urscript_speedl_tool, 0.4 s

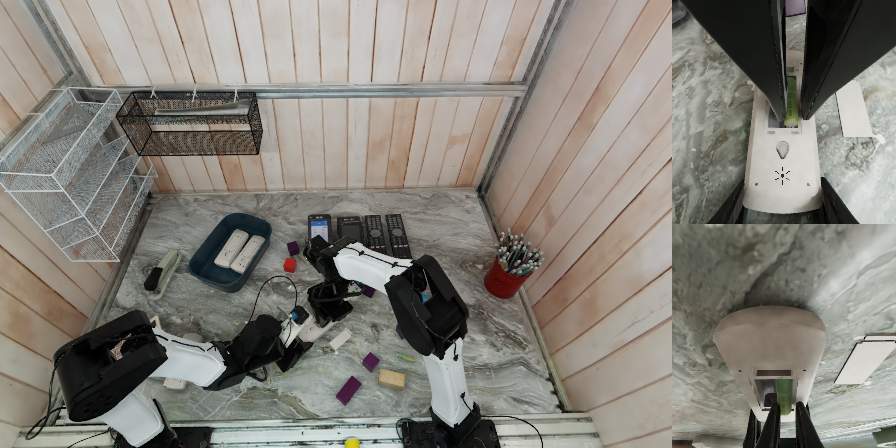R -42 854 397, -26 94 -21, 64 0 -76, 12. L -92 877 364, 59 63 51, 65 0 -76, 48. Camera 891, -1 77 64, 100 1 0

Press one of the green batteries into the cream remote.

speedl(in_tool([-0.005, 0.005, -0.021, 0.00, 0.19, 0.01]), a=5) # right
rq_move(219) # right
speedl(in_tool([0.000, 0.000, 0.000, 0.00, 0.00, 0.00]), a=5) # left
rq_move(141) # left
